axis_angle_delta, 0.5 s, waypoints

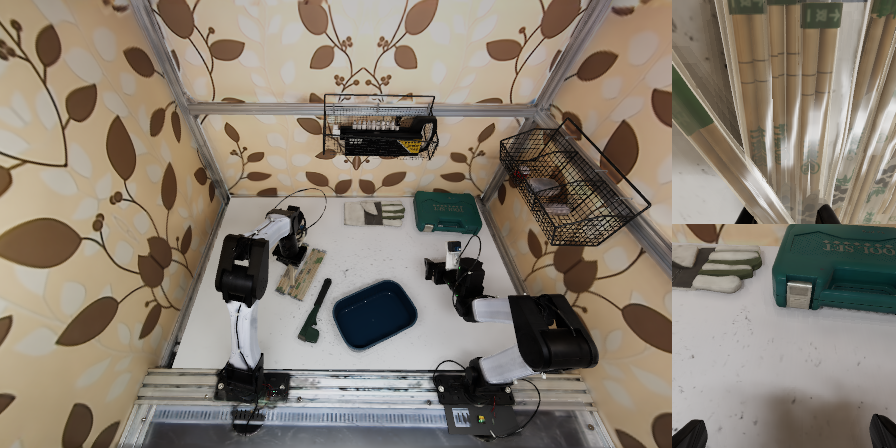R 373 -280 72, 90 8 -43, 9 -100 0, 90. L 378 232 30, -3 1 -100, -32 -95 0, 29. Camera -135 67 883, 64 1 -77, 1 -100 -1

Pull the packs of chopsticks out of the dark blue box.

right position: 0.0 0.0 0.0
left position: 0.7 0.5 -0.8; rotation: -0.21 -0.32 -0.92 2.0; gripper: 0.0
